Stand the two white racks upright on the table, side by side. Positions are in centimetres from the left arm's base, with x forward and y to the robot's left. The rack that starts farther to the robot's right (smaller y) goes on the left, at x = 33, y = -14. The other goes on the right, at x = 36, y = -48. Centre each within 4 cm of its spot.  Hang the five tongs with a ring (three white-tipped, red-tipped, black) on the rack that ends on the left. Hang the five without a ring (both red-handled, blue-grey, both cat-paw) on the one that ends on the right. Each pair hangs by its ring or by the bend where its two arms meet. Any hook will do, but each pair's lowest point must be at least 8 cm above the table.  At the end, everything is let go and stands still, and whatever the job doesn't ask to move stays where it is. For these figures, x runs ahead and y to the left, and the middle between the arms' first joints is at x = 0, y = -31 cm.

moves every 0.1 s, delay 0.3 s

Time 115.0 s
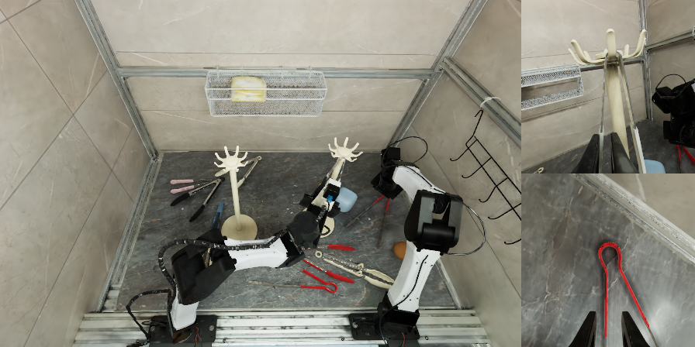C550 R630706398537589527561499421025 L551640362540477589592516463011

L492489493501498497500
L495490496500498497500
L496491496
L497491496
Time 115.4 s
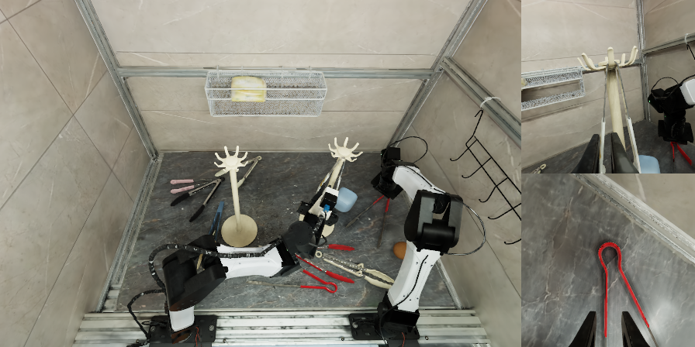C550 R630706398537589527561499421025 L548638356540476588592514463011

L497491496
L497491496
L497492498
L499495499
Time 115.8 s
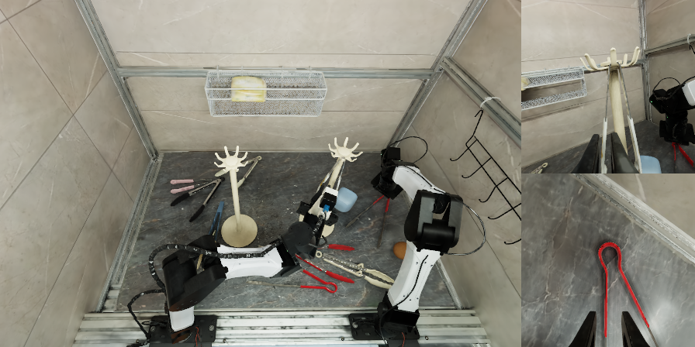C550 R630706398537589527561499421025 L547638356539476589592514464011

hold
hold
hold
L504509496498504505512
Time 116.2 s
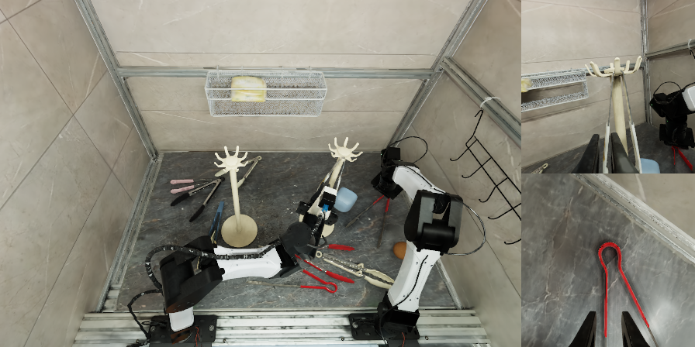C550 R630706398537589527561499421025 L546635355538474589593512464011

L507517493496507509512
L511534484492513518507
L515550477488519524500
L517565470484524530500
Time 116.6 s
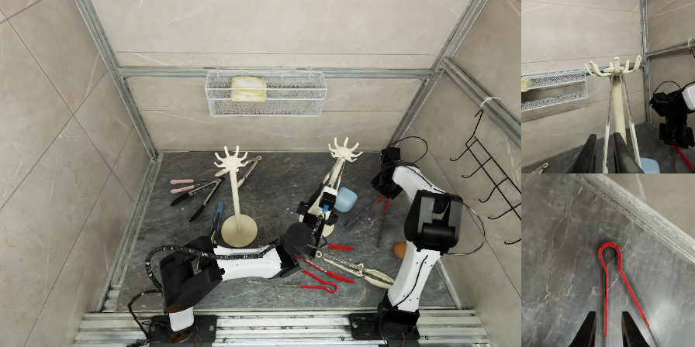C550 R630706398537589527561499421025 L546636355538475589592513464020

L518575466481527534500
L516582462478528536500
L512587458476528537500
L506590454474528537500
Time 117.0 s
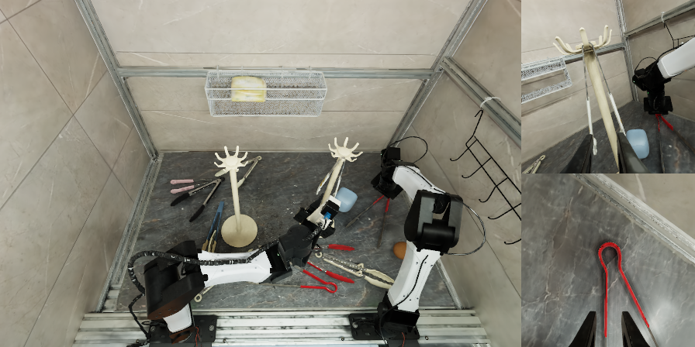C550 R630706398537589527561499421025 L549645348555493583582527449023

L501590452473528537500
L495586450472527536500
L493578448472527534500
L491573447471526533500
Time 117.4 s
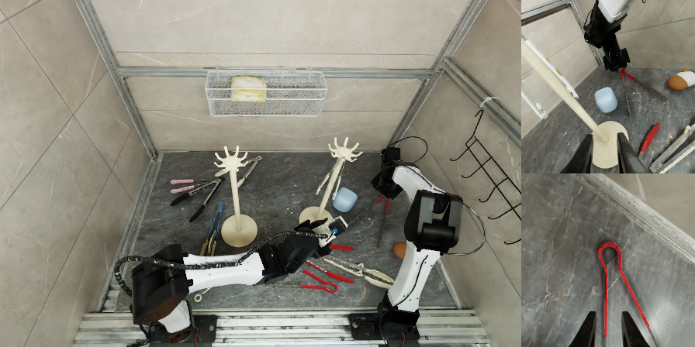C550 R630706398537589527561499421025 L553666338571529564554538424023

L488575446471526534500
L484574448472524533500
L480568450474522531500
L482551459479518524500
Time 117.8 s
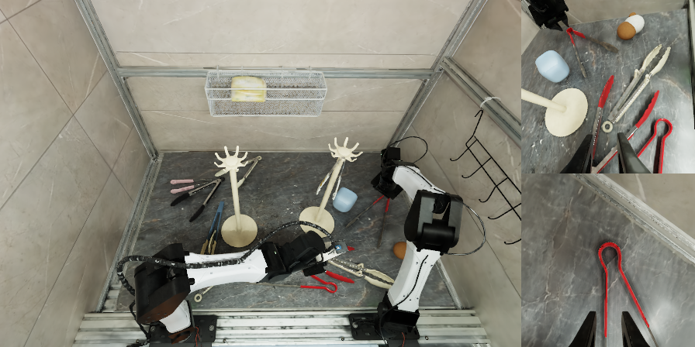C550 R630706398537589527561499421025 L552685324569564535522528406023

L485537467483514518500
L489523478488509511500
L493514485492506507500
L496510490495504505500
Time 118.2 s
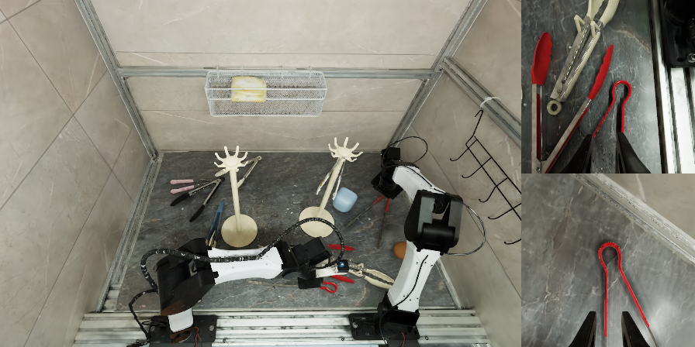C550 R630706398537589527561499421025 L548703313552585507498509400023

L497509493496503504500
L498509495496502503500
L498510495496502503500
L498508496497501503500
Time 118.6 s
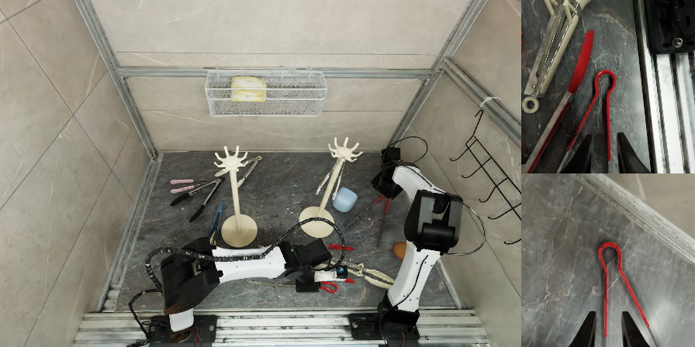C550 R630706398537589527561499421025 L546705309548588500493503400023

L499505498
hold
hold
hold
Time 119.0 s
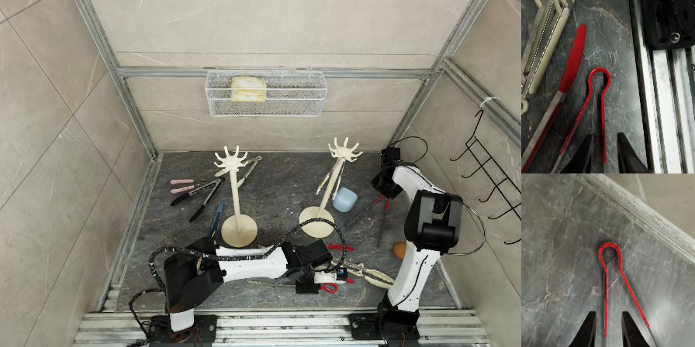C550 R630706398537589527561499421025 L546707308546589497492501400023

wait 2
L502508502
L504515504
L505518504500501500500
L506517505
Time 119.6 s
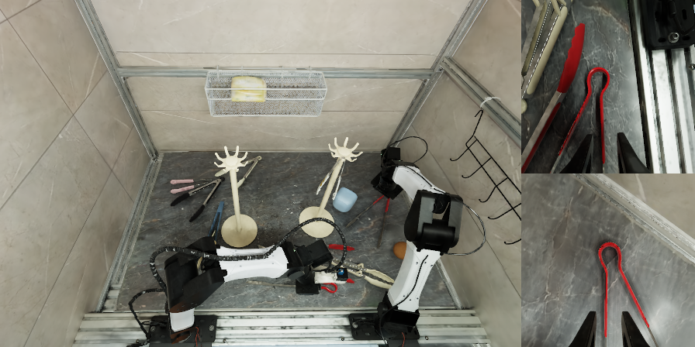C550 R630706398537589527561499421025 L546707308545589496491500400023

L505510504501501497500
L504505503501501497500
L502503503
L499504502
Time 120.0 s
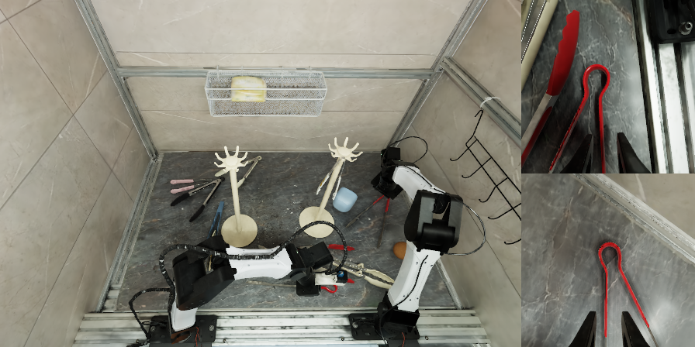C550 R630706398537589527561499421025 L547713308543590495490499400023

L498506502
L498506502
L497511502
L497516501
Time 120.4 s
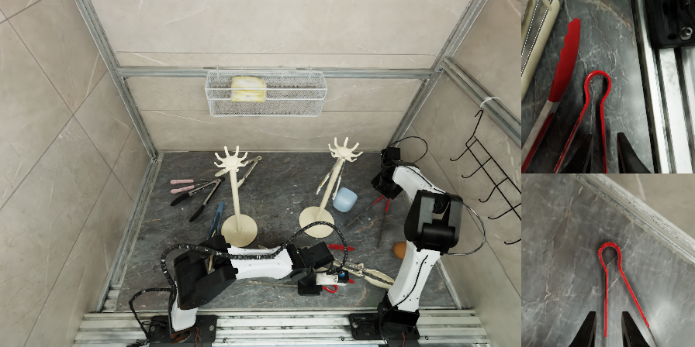C550 R630706398537589527561499421025 L548712308545589495489500401023

L496520501
L496521501
L497519501
L498517501
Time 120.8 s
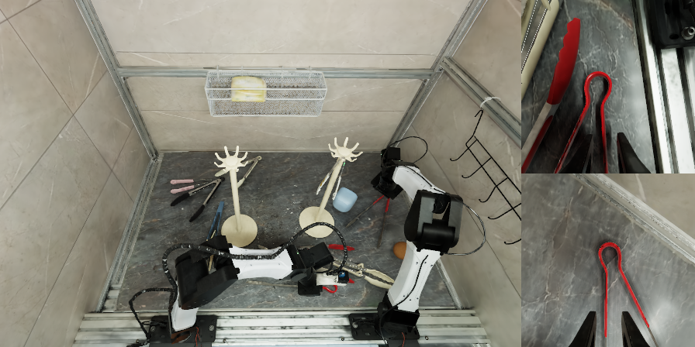C550 R630706398537589527561499421025 L549714308545589495489500401023

L498512502
L498509501
L498506501
L497505501
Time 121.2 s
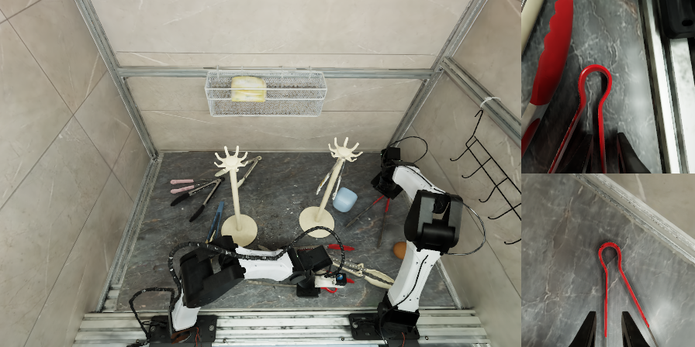C550 R630706398537589527561499421025 L548719308545589494489499401023

L496506501500499500477
L496506501500499500477
L496505501500499500492
L496505501500499501493
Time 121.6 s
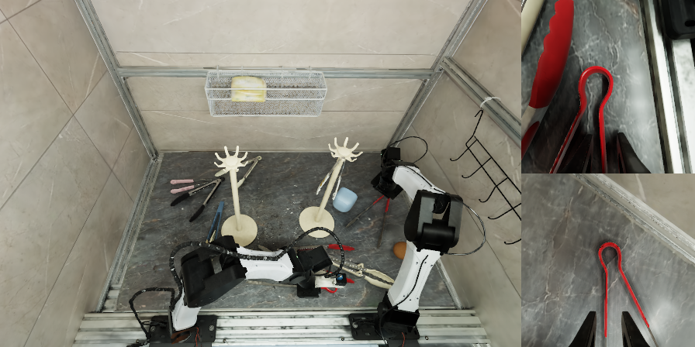C550 R630706398537589527561499421025 L549719308546589495489500401016

L496505501500499501493
L496505501500499502493
L496492501
L496480501
